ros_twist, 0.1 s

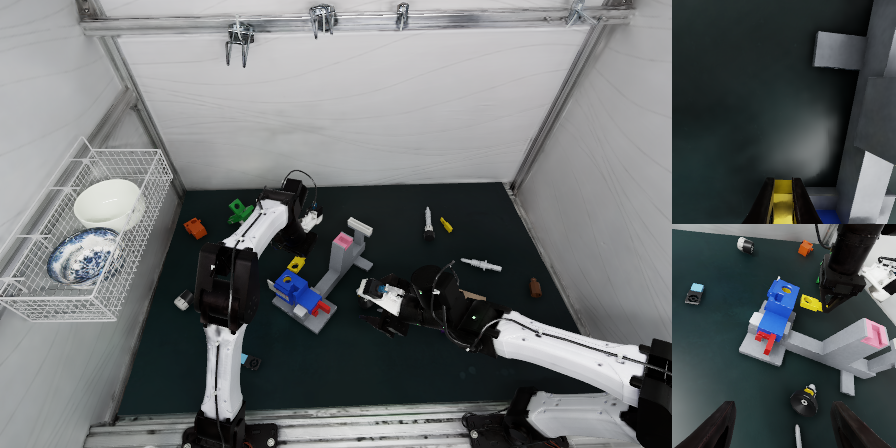R 233 -5 172, 46 71 -53, 89 -36 27, 69. L 440 154 77, 13 -18 -98, -55 -83 8, 15. Camera -129 82 875, 64 -2 -77, -4 -100 -1

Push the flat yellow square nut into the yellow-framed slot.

right_twist: {linear: {x: 0.000, y: 0.000, z: 0.000}, angular: {x: 0.00, y: 0.00, z: 0.00}}
right_gripper: {position: 0.069}
left_twist: {linear: {x: -0.028, y: -0.026, z: 0.000}, angular: {x: 0.12, y: -0.03, z: -0.10}}
left_gripper: {position: 0.000}
